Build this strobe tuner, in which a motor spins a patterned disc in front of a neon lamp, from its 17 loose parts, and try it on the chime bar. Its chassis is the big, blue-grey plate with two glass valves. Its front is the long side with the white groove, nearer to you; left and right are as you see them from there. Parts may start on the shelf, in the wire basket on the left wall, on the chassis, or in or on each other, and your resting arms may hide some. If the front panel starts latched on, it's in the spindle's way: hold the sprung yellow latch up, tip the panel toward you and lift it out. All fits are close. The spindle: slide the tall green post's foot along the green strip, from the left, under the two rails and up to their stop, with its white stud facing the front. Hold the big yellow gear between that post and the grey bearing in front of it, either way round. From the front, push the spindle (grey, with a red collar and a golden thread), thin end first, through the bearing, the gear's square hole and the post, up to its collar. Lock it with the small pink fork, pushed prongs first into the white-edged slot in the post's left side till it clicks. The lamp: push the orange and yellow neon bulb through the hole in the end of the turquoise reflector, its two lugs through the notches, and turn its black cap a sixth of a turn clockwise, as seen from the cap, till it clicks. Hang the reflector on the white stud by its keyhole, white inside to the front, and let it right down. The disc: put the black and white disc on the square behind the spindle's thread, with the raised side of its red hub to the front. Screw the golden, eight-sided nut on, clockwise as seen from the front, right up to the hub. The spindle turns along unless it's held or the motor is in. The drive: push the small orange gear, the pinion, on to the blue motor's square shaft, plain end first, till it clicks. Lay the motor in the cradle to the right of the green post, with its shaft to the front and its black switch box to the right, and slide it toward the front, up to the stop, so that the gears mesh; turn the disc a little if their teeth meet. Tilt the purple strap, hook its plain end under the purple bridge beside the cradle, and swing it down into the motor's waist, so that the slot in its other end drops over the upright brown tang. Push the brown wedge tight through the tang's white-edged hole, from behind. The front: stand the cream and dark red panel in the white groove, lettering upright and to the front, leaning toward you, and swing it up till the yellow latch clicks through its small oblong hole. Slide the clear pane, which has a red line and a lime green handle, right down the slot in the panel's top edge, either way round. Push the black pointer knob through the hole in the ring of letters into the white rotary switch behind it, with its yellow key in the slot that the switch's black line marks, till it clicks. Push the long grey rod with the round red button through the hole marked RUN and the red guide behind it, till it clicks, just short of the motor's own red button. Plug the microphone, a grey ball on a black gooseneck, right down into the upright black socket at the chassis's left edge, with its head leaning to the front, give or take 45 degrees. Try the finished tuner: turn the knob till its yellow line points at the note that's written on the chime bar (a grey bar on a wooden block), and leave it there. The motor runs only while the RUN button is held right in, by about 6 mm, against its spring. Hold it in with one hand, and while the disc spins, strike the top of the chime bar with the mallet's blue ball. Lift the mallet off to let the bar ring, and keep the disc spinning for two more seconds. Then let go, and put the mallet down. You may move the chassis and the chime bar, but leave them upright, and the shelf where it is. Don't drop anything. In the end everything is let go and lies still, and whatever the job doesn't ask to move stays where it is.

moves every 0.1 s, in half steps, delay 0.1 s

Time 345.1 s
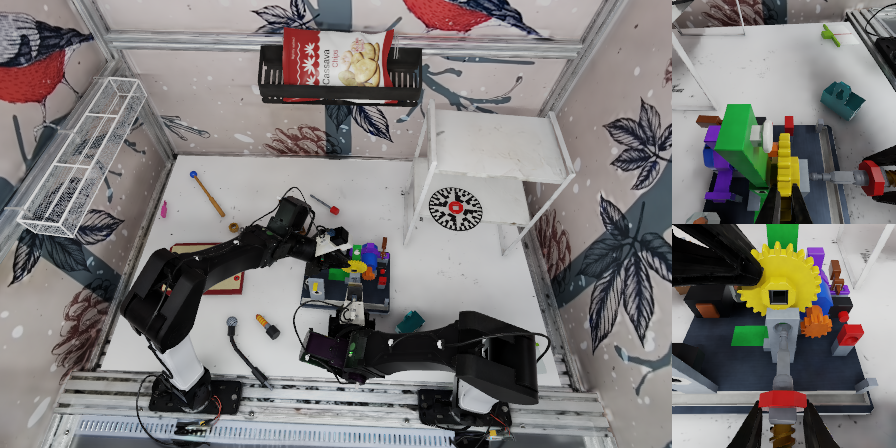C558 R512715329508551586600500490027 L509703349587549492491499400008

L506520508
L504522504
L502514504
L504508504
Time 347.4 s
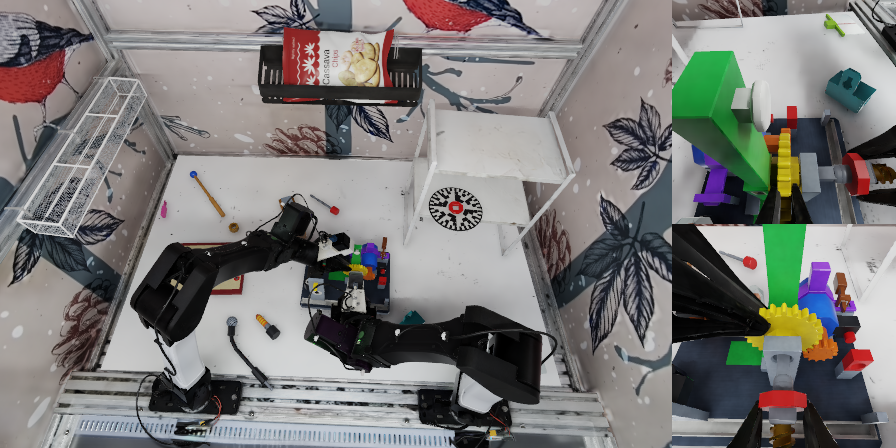C558 R513715336507551586600500492027 L510710350586550491490500400008

R495500522
R495500522
R495498524504502502490
R495498524
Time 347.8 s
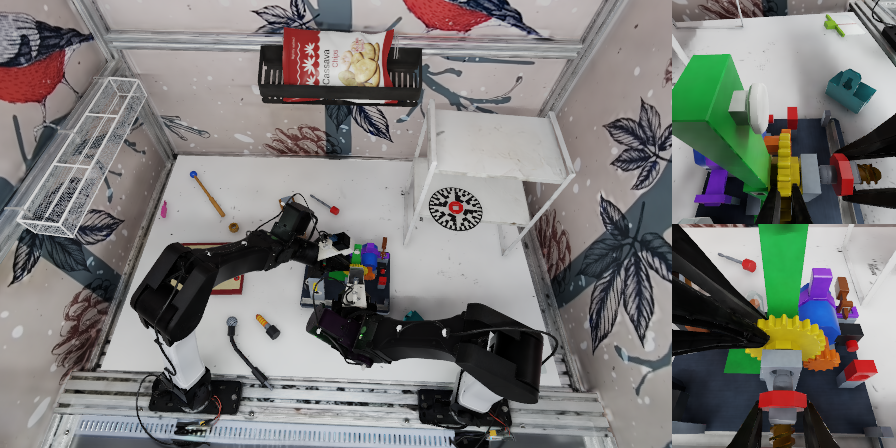C558 R513715339507551586600500492027 L510710350586550492490500400008

R495498526504504502490
R497500524504504502490
R497500524504506504490
R499500522504506502490
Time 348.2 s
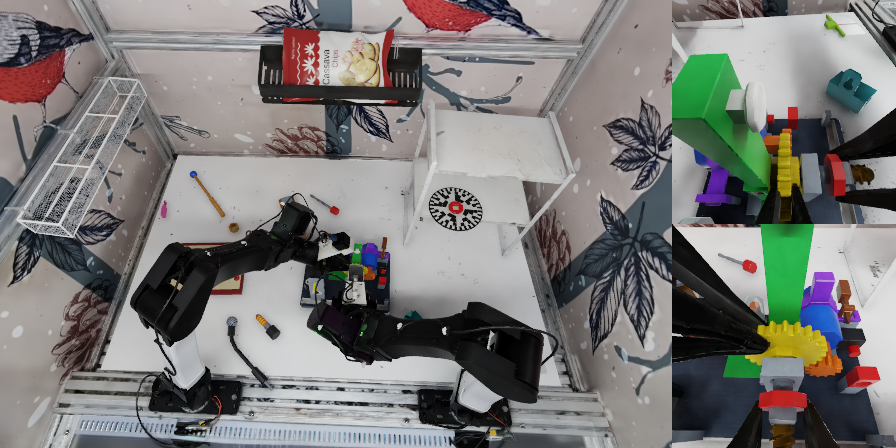C558 R513715340507551586600499493027 L510710350586550492490500400008

R497500520504506504490
R499500520504506502490
R499500518504506502490
R499500516504504500490
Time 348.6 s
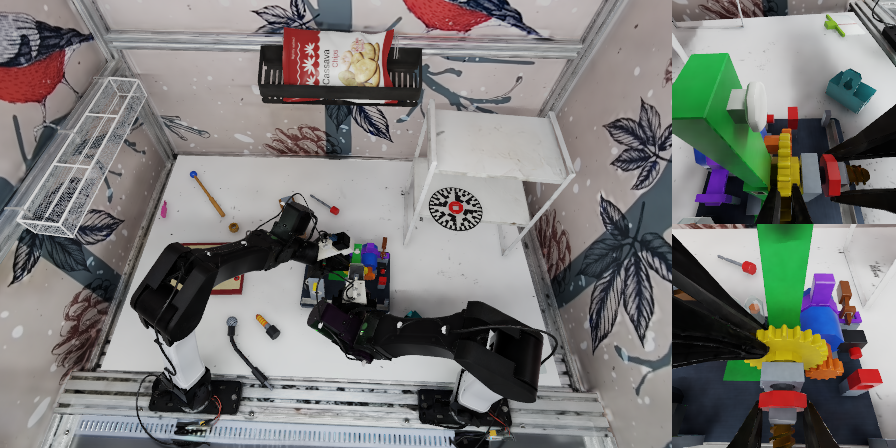C558 R513715341507551586600500492027 L510710350586550492490500400008

R499500514
R498500508
R498500504
R498500504
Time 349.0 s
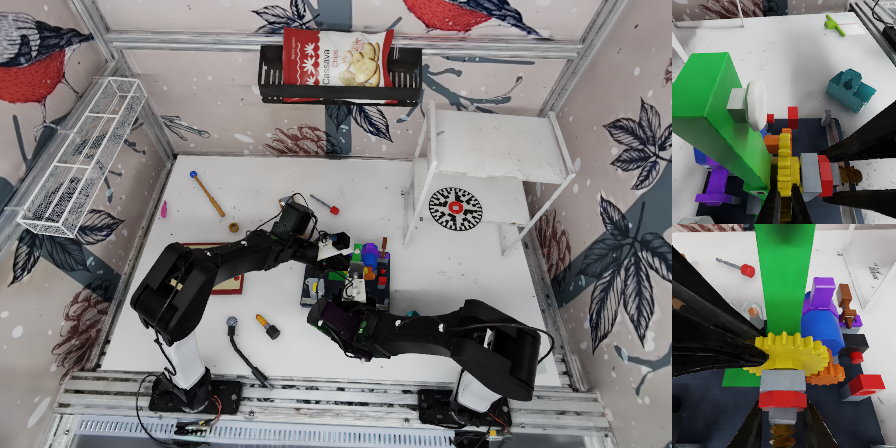C558 R513715342508550586600500491027 L510710350586550492490500400008

R498500504
R498500504
R498500504
R498500504
R498500504
R498500504
R498500504
R498500504
R498500502
R496500498500498500490
R496500498500498500519
R498500498500498500519
R498500498500500500516
R496502496
R496502494
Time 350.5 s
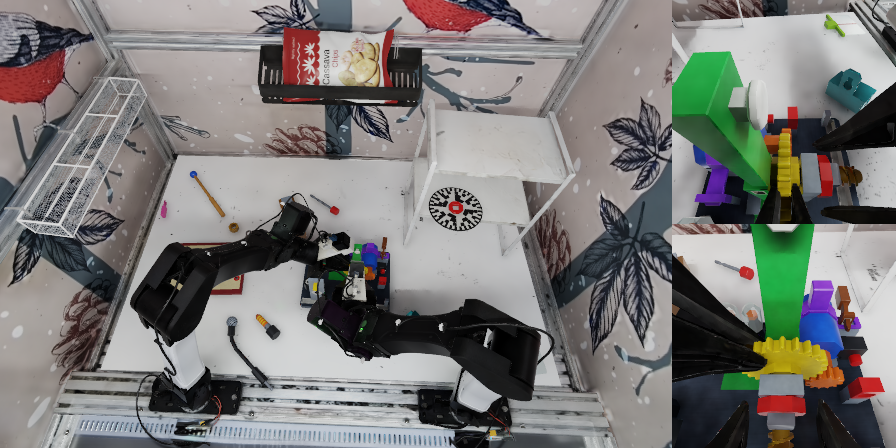C558 R513715342508550586600500490045 L510710350586550492490500400008

R496502494
R495502488
R495502482
R497502482
R495500478
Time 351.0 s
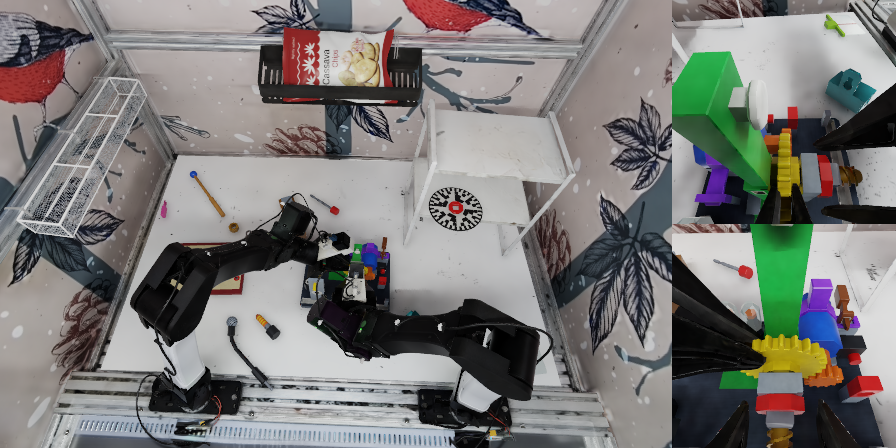C558 R513715342509550586600500490045 L510710350586550492490500400008

R497500476
R497498478
R499498482
R499498490
